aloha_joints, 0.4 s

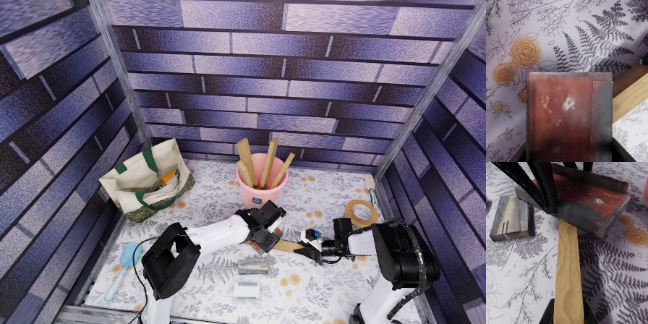R joints -2 102 32 0 -64 -68, 269 -162 28, 18 89 -42, 98 -20 0, 18. L joints -51 110 79 -34 -1 -2, 292 -43 66, 29 -31 -91, -75 -66 -1, 62. Camera -115 51 885, 70 -1 -71, -1 -100 1
[-0.890, 1.924, 1.383, -0.599, -0.017, -0.028, 0.66, -0.030, 1.776, 0.556, -0.005, -1.121, -1.179, 0.19]

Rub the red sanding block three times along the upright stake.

[-0.970, 2.041, 1.538, -0.672, -0.025, -0.083, 0.46, -0.026, 1.782, 0.561, -0.025, -1.096, -1.195, 0.00]
